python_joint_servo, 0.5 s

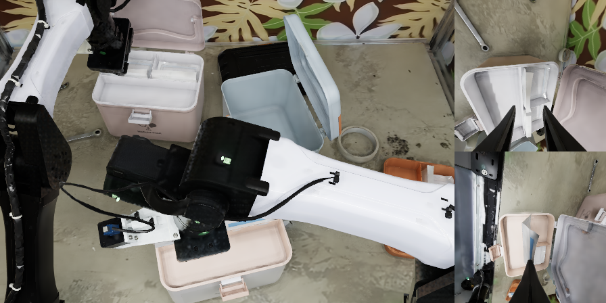R joints 74 106 114 -84 9 -30, 130 60 238, 21 16 -96, 95 20 24, 1. L joints -11 131 134 -71 -1 -94, 515 210 174, 35 -4 -93, 93 -12 36, 42. Camera -98 16 789, 54 -2 -84, -3 -100 0
right.servo_j([1.287, 1.855, 1.985, -1.472, 0.165, -0.529])
right.gripper.move(0.001)
left.servo_j([-0.189, 2.285, 2.336, -1.234, -0.011, -1.641])
left.gripper.move(0.042)

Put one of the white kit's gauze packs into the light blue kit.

right.servo_j([1.295, 1.810, 2.019, -1.500, 0.130, -0.509])
right.gripper.move(0.000)
